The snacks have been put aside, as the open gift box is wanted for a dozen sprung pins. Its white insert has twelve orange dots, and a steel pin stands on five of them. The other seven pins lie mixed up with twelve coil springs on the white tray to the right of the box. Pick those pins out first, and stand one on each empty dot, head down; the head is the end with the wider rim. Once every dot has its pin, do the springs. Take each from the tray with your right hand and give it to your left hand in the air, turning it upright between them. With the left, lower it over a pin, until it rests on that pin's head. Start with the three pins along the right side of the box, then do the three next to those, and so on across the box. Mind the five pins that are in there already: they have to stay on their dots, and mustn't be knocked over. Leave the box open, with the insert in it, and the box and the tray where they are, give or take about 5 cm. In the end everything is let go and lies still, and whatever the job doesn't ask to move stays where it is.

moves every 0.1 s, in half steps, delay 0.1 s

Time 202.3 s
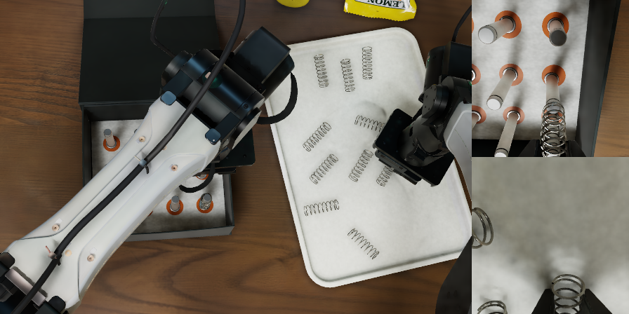C575 R580717304499600498583500444014 L509689298503600504600497509014

L500482500503500497490
L500474500506500496490
L500466500507500494490
L516454493507500494490
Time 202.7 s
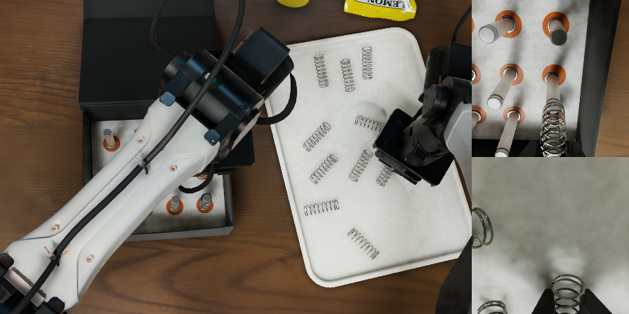C575 R580717304499600498583500444014 L508689298503600504600497509014

L532440489507500494490
L534446496506500496490
L535466505504500495490
L516490508500500500490
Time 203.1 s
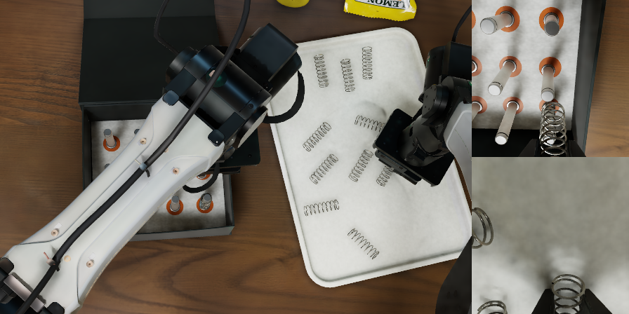C575 R580717304499600498583500444014 L510685297502600504600497508014

L504496512
L504484512
L507472509506498496490
L505472509506498496490
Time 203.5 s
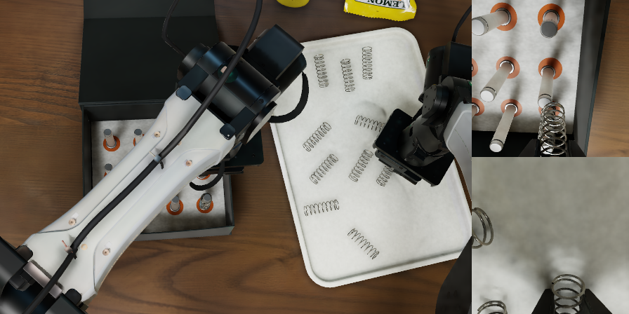C575 R580717304499600498583500444014 L510688297500600501600500508014

L507472509507498494490
L507472509507498494490
L505472509507498494490
L505474509506500496490
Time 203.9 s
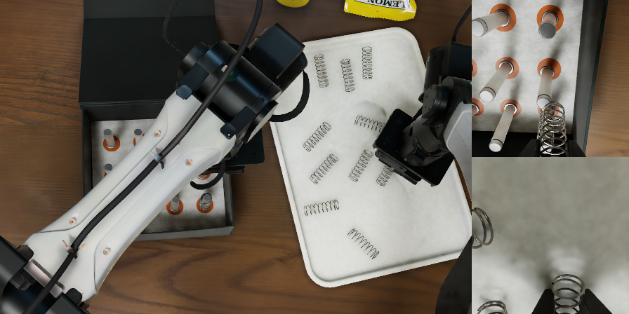C575 R580717304499600498583500444014 L511687298501600502600499508014

L503482503
L501488503
L500496500
L500496500
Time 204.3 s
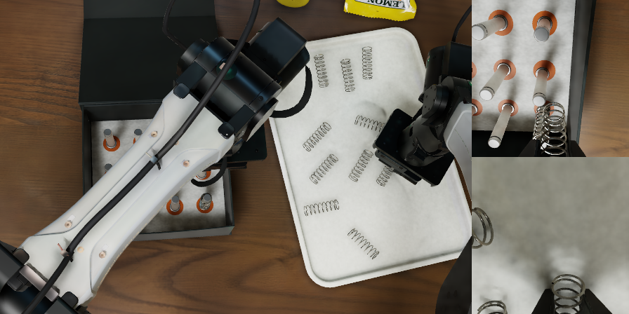C575 R580717304499600498583500444014 L511685298502600503600498508014

L500496500
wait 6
L498500499
L496500499
L492504499
L489504496
L486504497
L488498497
L490492498
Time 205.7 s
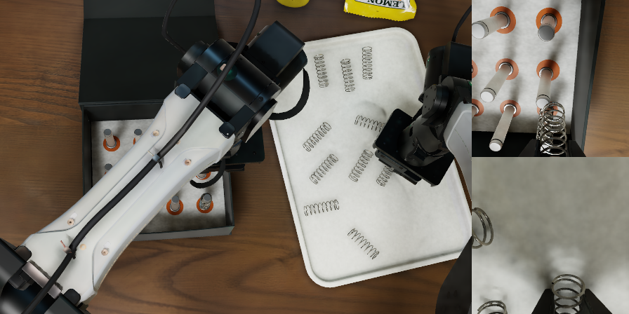C575 R580717304499600498583500444014 L510688298500600501600500508014

L492490499
L492490499
L492492499
L494492500
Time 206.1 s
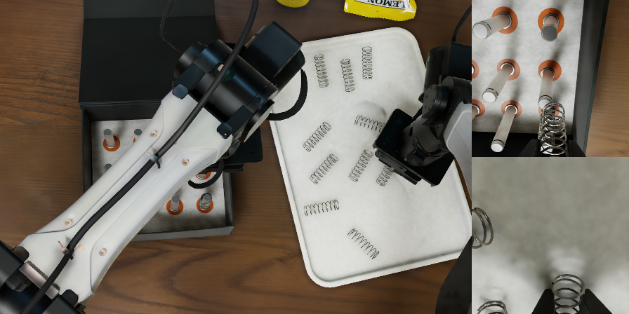C575 R580717304499600498583500444014 L510688298501600502600499508014

L496490500
L498494499
hold
hold
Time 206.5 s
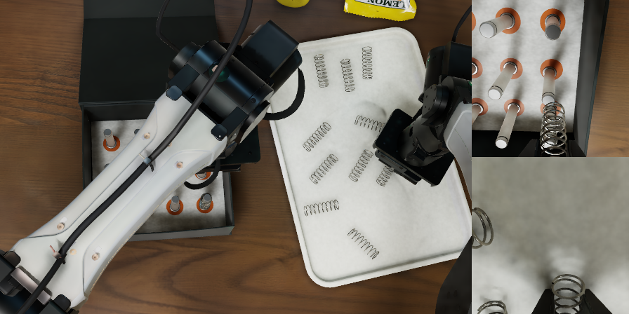C575 R580717304499600498583500444014 L509686298501600503600498508014

hold
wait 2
L496504500
L493508502
L494508500
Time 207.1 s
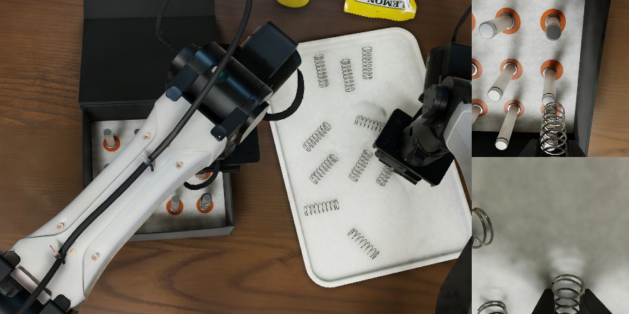C575 R580717304499600498583500444014 L509687298501600503600499508014

L496508500
L498508499
L498508499
L498508499
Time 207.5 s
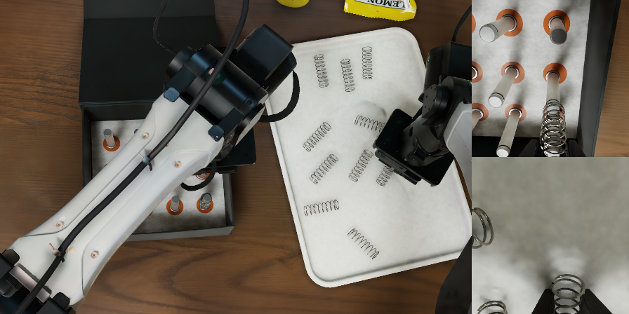C575 R580717304499600498583500444014 L509689298501600503600499508014

L498508499
L498508499
L500508500
hold
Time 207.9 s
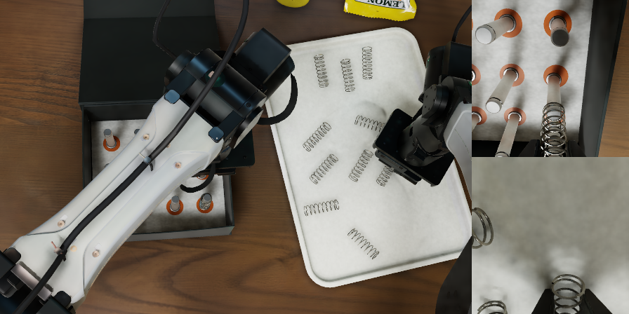C575 R580717304499600498583500444014 L508691298501600503600499508014

hold
hold
hold
R501492503503500499490 L500514500
R502482505507500498490 L500528500497498503490
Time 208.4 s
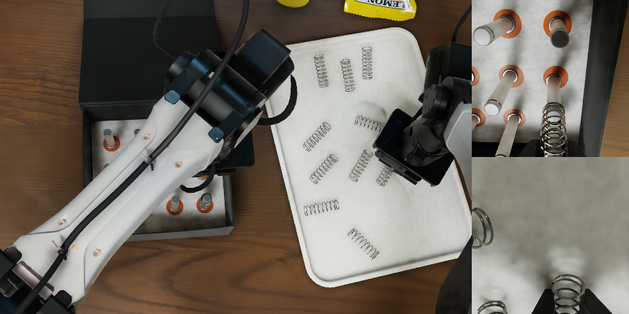C575 R580717304499600498583500444014 L509692298502600503600498508014

R500458504504500500490 L498540499494498504490
R496432499502502501490 L500548500
R457404500498518523490 L499560497494500504490
R418388500497534542490 L495562496494500504490
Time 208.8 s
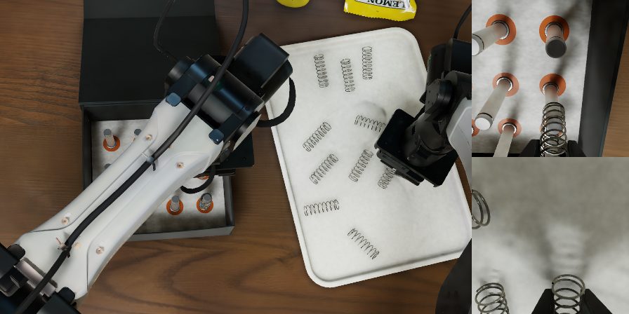C575 R579712301497600491582498442014 L509696298502600504600498508014

R376392505491554561490 L496552494494498504490
R344402503485566576490 L496542494494498504490
R324410500472570583490 L497530497494500504490
R317414495461570588490 L499524497494500504490
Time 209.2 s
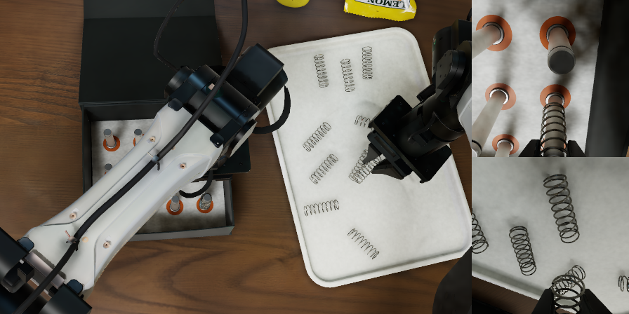C575 R560698299463592485561512421014 L509700298502600503600498508014

R317416495451566588490 L499522497494500504514
R319422491440562588490 L499522497497500503514
R336436492443550574490 L499520497497500503511
R391454494459534550490 L497520497494500504500
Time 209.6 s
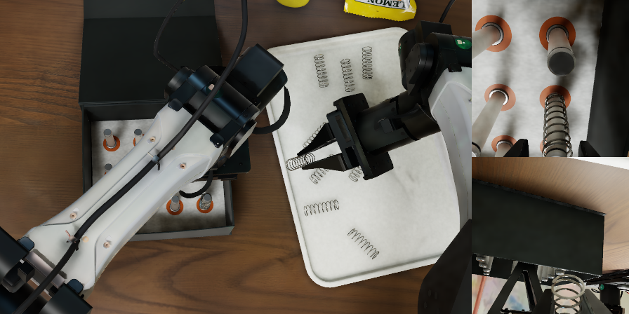C575 R534688298426565482531509405014 L509701298502600503600498508026

R440472494473522530490 L499518497494500504500
R475486497485514518490 L501518498
R487494495489508511490 L502512501
R491498494493506508490
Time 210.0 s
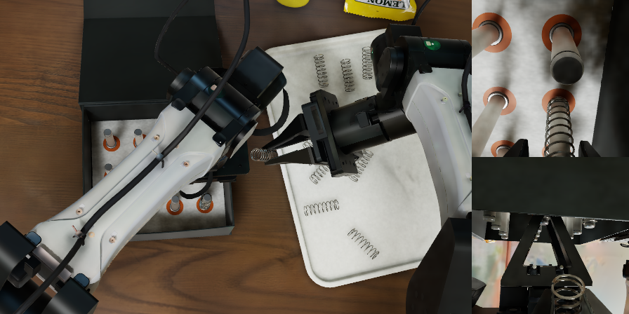C575 R527685298419556483523504403014 L508703298500600501600500508026

R494500493493504506490 L503494503
R496500494494504504490 L503496503
R497498497
hold
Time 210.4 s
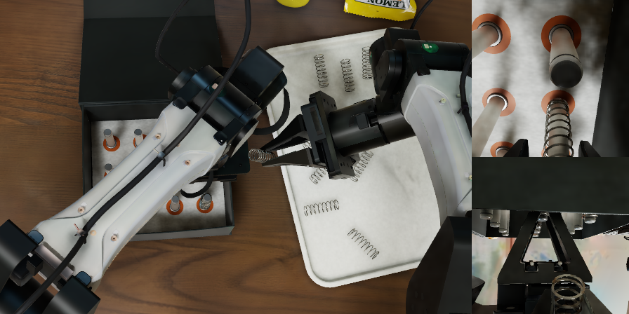C575 R526685297417553483521501402014 L508703298500600501600500508026

hold
hold
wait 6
R510494502499500502490
R518490503
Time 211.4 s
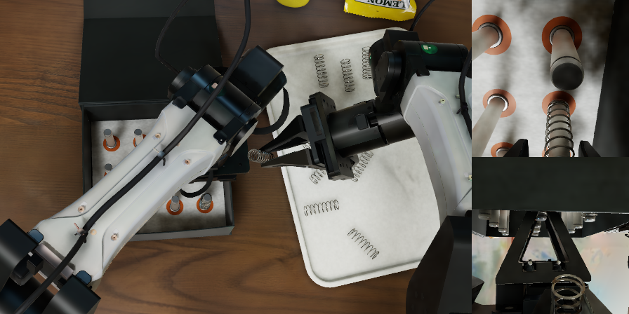C575 R526685297417553483521500402014 L508703298500600501600500508026

R526486506498500506490 L502492501503500497500
R535486516502500507490 L503486499
R531492519503500508490 L501478498503498497500
R523498518506500507490 L503468499507498494500
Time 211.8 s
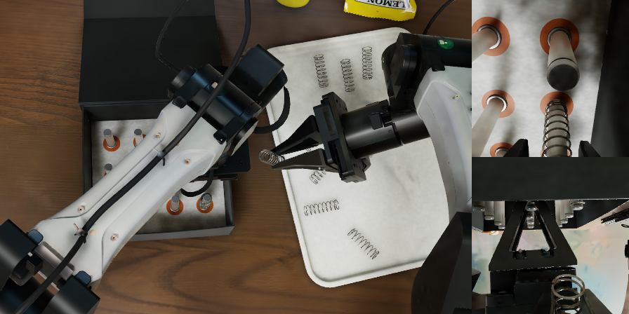C575 R531682296415550481519496402014 L509703298500600502600500508026

R512504513507498505490 L501444498504500495500
R508508512 L500418496503500499500
R500512511 L505378493505496476505
R496512509 L510362491509490456505
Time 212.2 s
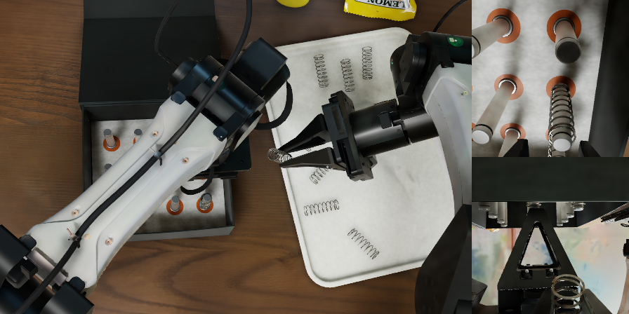C575 R532682296415549482520498402014 L509694298501600502600499508028

R474508505 L507348477507486434509
R453502499 L507340466508484419507
R437498490 L510384463502488430506
R432488486 L516432459493492446500
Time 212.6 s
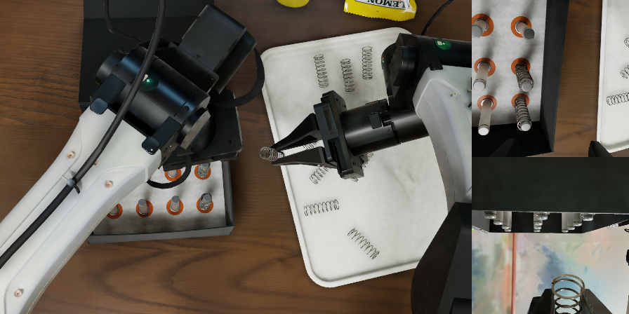C575 R527686297415549482521501402014 L509670298536592513591462514038

R447480488 L520492465488498470500
R461478491496504500490 L519522473486498486500
R476482495496504500490 L516526481490498492500
R486484497 L517526485493498495500
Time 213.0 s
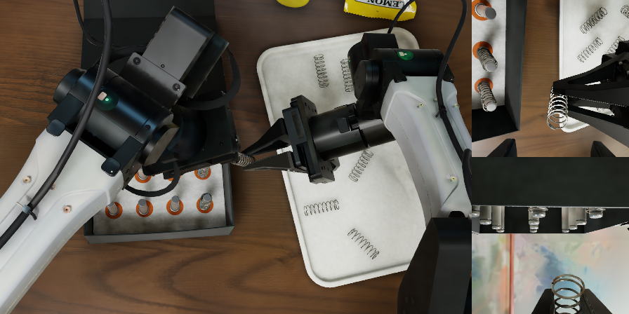C575 R520686296415549482520499402014 L513670297547587511586451516039

R493484497 L515536482493500497500
R494482498 L517540483494500500500
R494482500 L520544482493502502500
R494484500 L520546482493502502500
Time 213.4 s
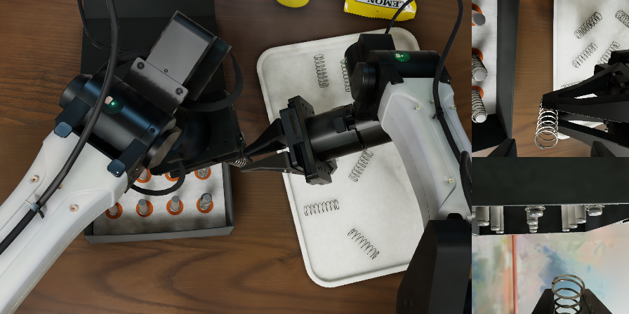C575 R519685296415549482519497402014 L515673298549586512585450516039

R496490500 L511540483492500503500
R499496502 L505532481490500503500
L503522482493500502500
L503522482493500502500
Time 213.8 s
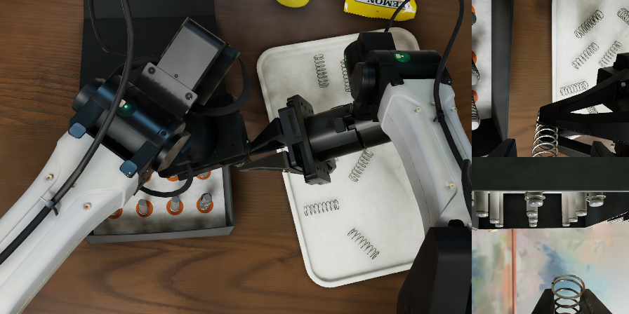C575 R519684295415549482520498402014 L516675298549586511585450517039

L503522482493500502500
L503520482495502502500
L501514486
L501506492
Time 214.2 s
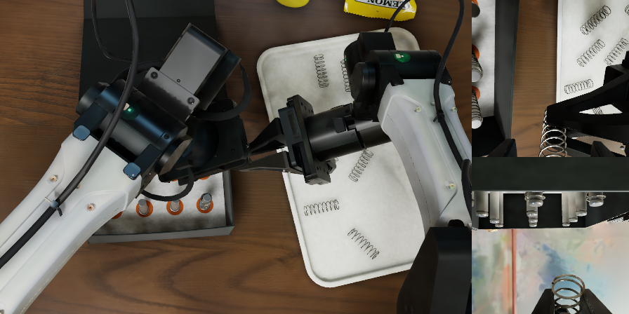C575 R519684295415549482520498402014 L516678296548587509586451518039

hold
hold
hold
hold
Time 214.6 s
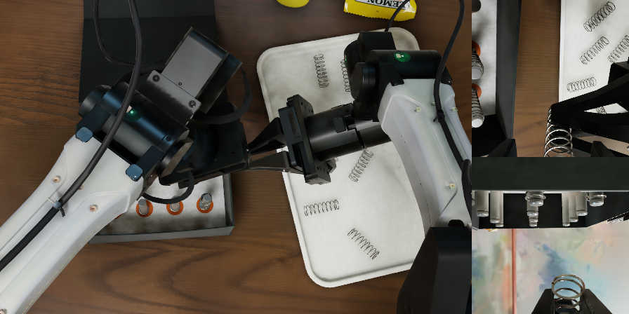C575 R519684296415549482520498402014 L516679295548587509586451518039

hold
L501496498
L500496500
L500496500
L500496500
L500496500
L500496500500498500461
L500496500500498500461
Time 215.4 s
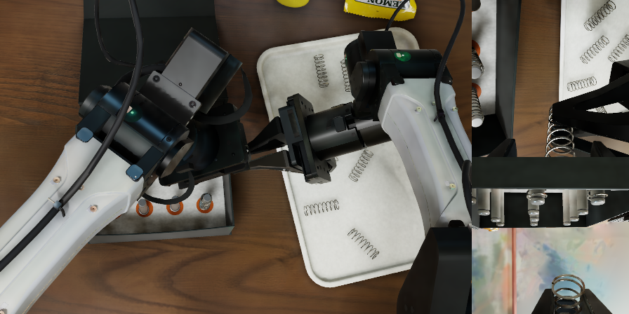C575 R519684296415549482520499402014 L517678295549587509585450517015

L498498499500498500485
L496498499499500502487
L496498500499498502487
L496498500499498502487
R500500500500500500517
R502500501500500500517
R524488505502500501513
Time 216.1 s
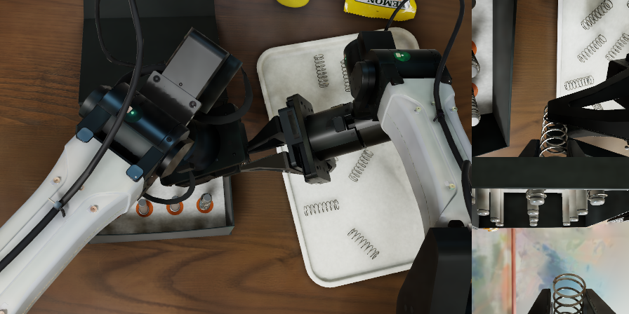C575 R519684296415549482520499402029 L516679295548587507585451519014

R545476511 L502494505
R581492547534488485500 L496498520508502514490
R606520576562472468500 L490502537512506530490
R615554590579452451500 L488512570520510553490
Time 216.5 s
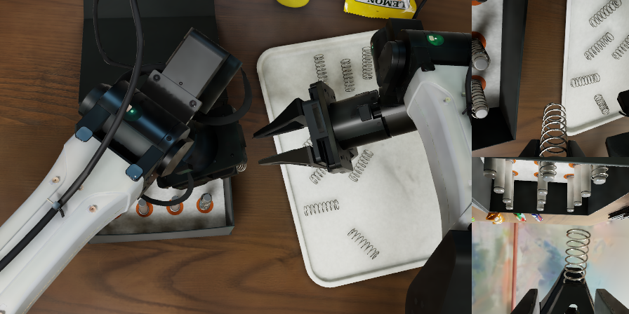C575 R528676302417554488523512403030 L515676295543590508588456519014

R615574590584440438500 L480534591521514573490
R616584593583428430500 L474548589518514563490
R620586594579422424500 L471552581515512544490
R627586597573414419500 L469544552509508527490
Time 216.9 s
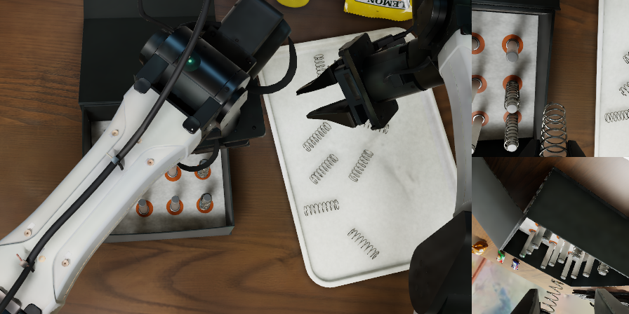C575 R543682319439579499557543430030 L513680306515598512598484511014

R634586597564410413500 L474540533502506518490
R636584598553406409500 L479532522500502511490
R636580598546406404500 L484530519499502508490
R622584584532416414500 L486528514497502507490
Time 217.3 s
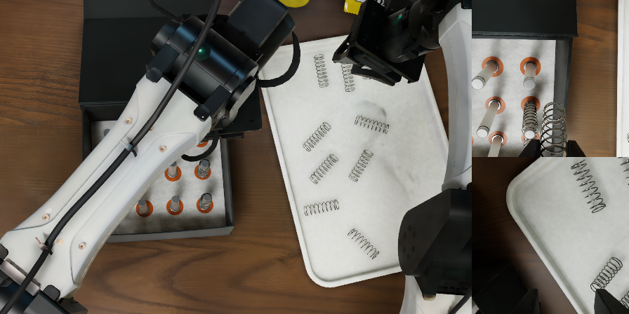C575 R560690337473596513594529480030 L511682308510599514599488509014

R604586569518428421500 L489528513497502507490
R572582541505452444500 L489528513496500505490
R548578519497474464500 L490526513
R531558503494488478500 L489522511
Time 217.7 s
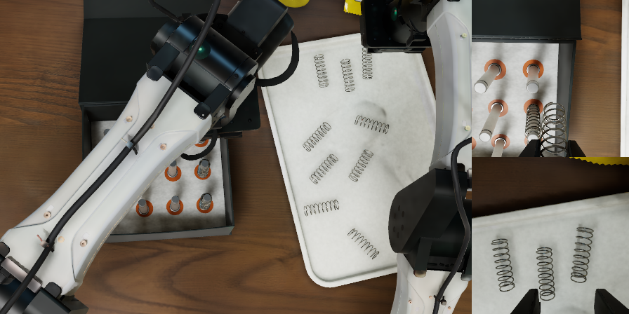C575 R571698346496598521599502510030 L510684309509599512599490509014

R522550494491496486500 L495510507
R516546491491498490500
R514544492490500492500
R513540490490502492500
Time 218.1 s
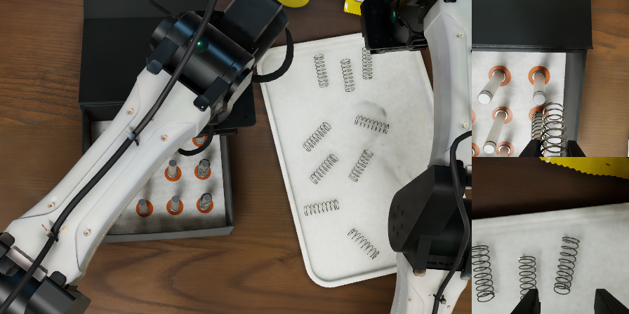C575 R572700347498598521599499513030 L510685310508599512599491509014

R512536492492502493500
R510536491491502494500
R507528494493502497500
R503516497
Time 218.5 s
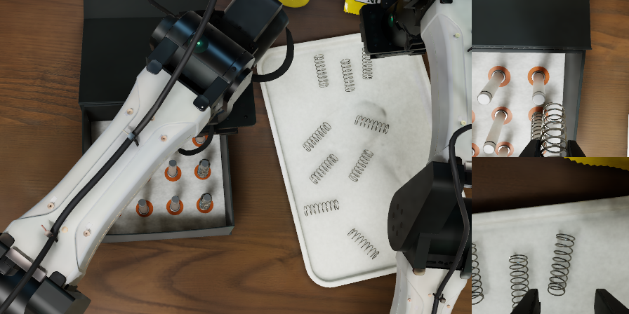C575 R573704346501598517599497512030 L510685310508599512599491509014

R502504501
R499492502
R500488504
R499488504
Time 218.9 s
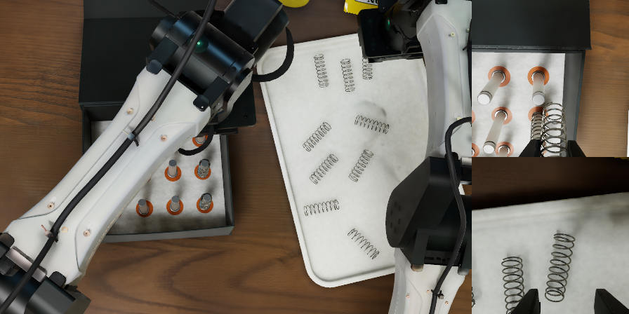C575 R573706345502599516599496512030 L510685310508599512599490509014

R499490504
R499492504
R499494502
R499496502
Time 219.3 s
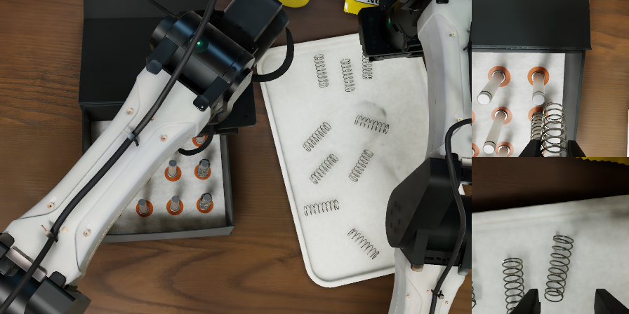C575 R573705346502599517599496512030 L510685310508599512599490509014

hold
hold
hold
R499522504499516504500 L498504499
R496544509497530507500 L496508500
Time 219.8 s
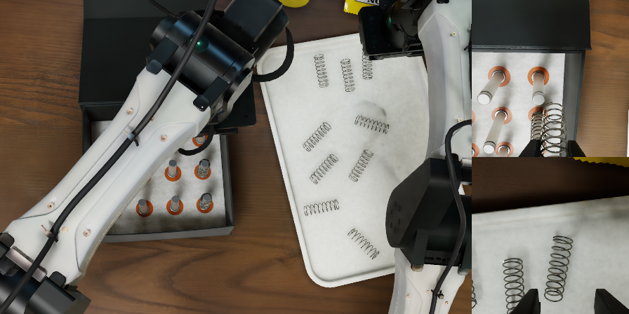C575 R573704346502599517599496511030 L510685310508599512599490509014

R496562509495530507500 L493512497
R496576511493524506500 L491514496
R497562507494516504500 L487510495
R497546507497508503500 L486504497
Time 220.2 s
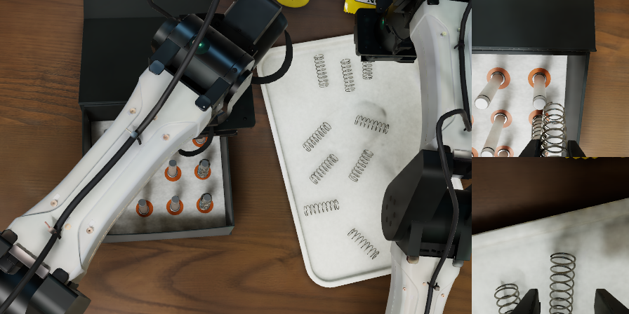C575 R574714347501599513600499498030 L510688310508599511599491509014

R494522509 L489496496
R494510509 L491488496
R495508507 L491488494
R496510505 L491488494
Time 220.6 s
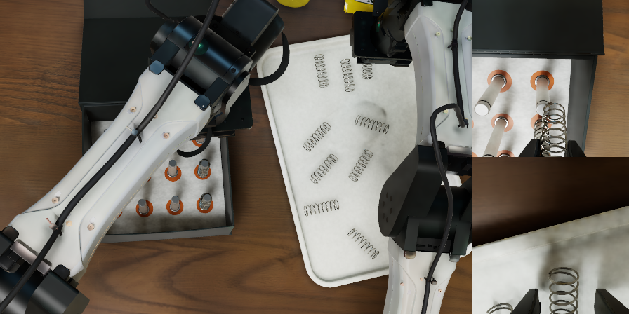C575 R574716347501599513600499497030 L509689310507599511599492509014

R496510505 L491488494
R496510505 L491488494
R497510503 L493488497
R496508500 L496488499
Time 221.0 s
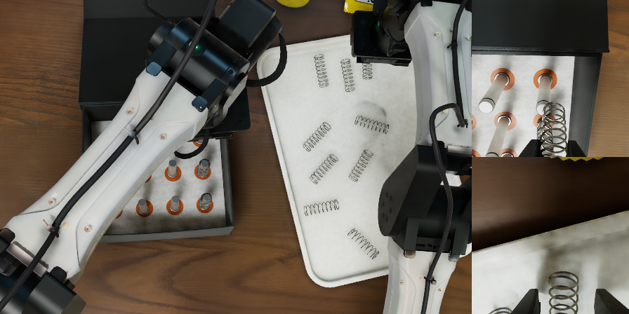C575 R574716348501599513600499496030 L508689309507599511599492509014

R496504500 L500488500
R496502499 L502488501
R497502497 L502490501
R497502497 L502494501
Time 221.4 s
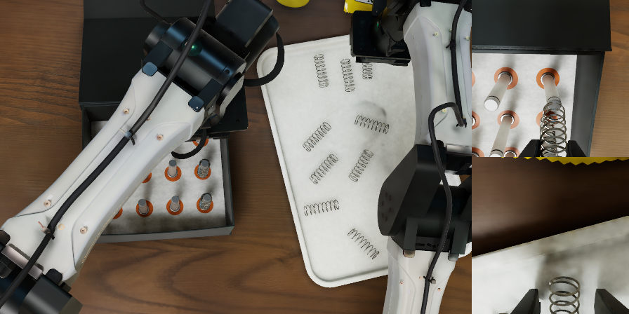C575 R573717348501599514600499496030 L508688309508599511599491509014

hold
hold
hold
hold
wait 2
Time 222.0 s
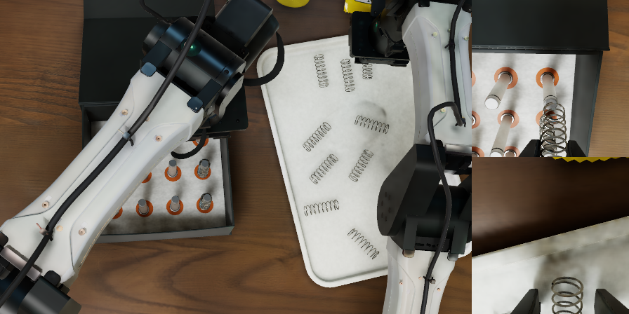C575 R573717348501599513600499496030 L508688309508599511599491509014

hold
hold
R500498500500500500471 L500500500
R500498500500500500471 L497502501
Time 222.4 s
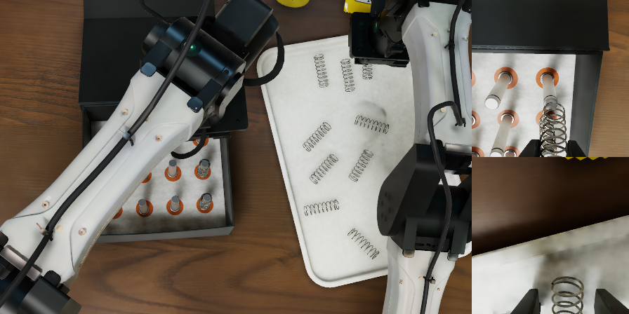C575 R573717348500599513600500497014 L508688310508599512599491509014

R502498501500502500488 L496504499
R504498500500502500488 L495506496
R504498501501502498488 L495508496
R504498500 L495508496
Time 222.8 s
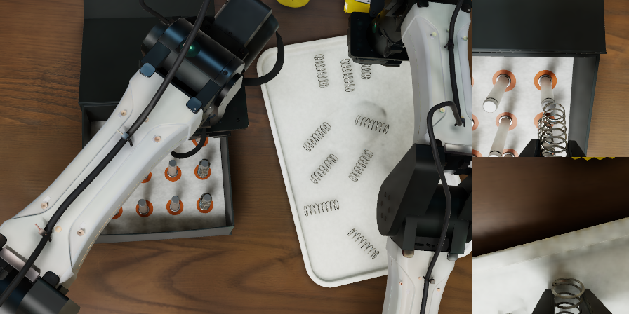C575 R573717348500599513600500496014 L508688310508599513599490509014

R504498501 L495508496
R504498500 L495506496
R504498501 L495504496
L495504496
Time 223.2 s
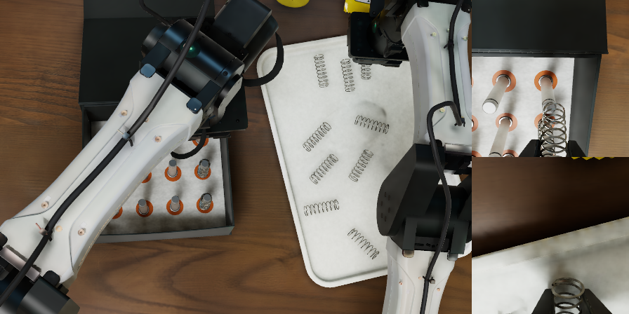C575 R573717348500599513600500496014 L508688310508599512599491509014

L497504497
hold
hold
hold
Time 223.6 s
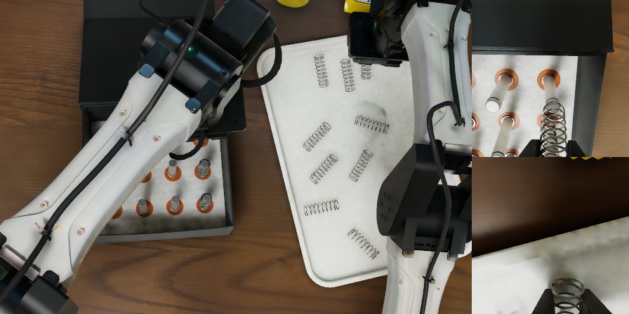C575 R573717348501599513600500496014 L508689309508599512599491509014

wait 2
L499502502
L499506502
L499510502
L498512499
L500510500
L500510500
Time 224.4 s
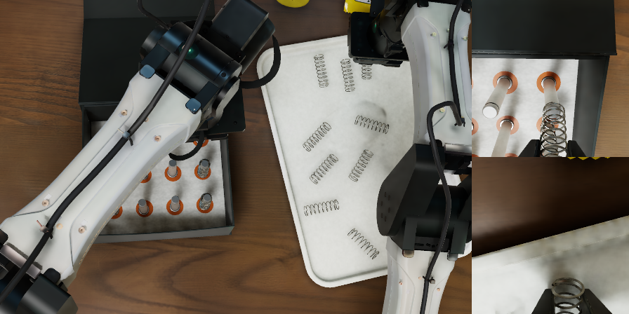C575 R573717348501599513600499496014 L507691310508599512599491509014

L500506500
L498504499
hold
hold
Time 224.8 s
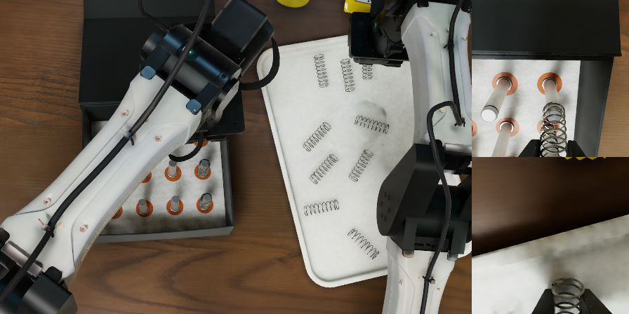C575 R573717348502599513600499496014 L507691310508599512599491509014

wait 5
R497490501 L502516501493500506490
R499482504504498501490 L505530504487500512490
R499480502 L507546509487500512490
R498482493 L508576512487500510490
R495468490 L503582503487500512490
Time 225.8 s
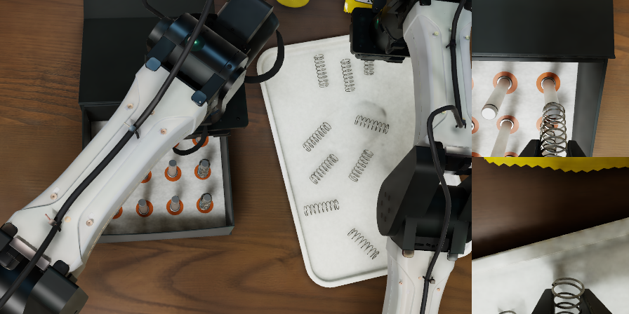C575 R573715349502599515600499496014 L508693310505600508599494509014

R494454487502500501490 L501574503489500511490
R490436481504506506490 L503562503491500507490
R484418474505510510490 L503556503493500506490
R468416462501522520490 L503548503493500506490
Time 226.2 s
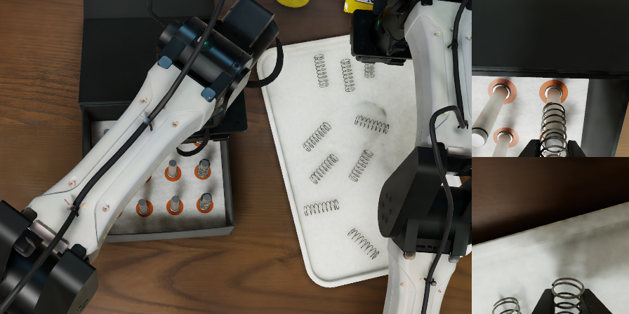C575 R573712346501599513600500494014 L508698311503600505599496509014

R455426455497532529490 L500546500493500508490
R446442445491540535490 L499544497493500508514
R439454442487544540490 L500540500493500506514
R435456440484546541490 L500536500493500506511
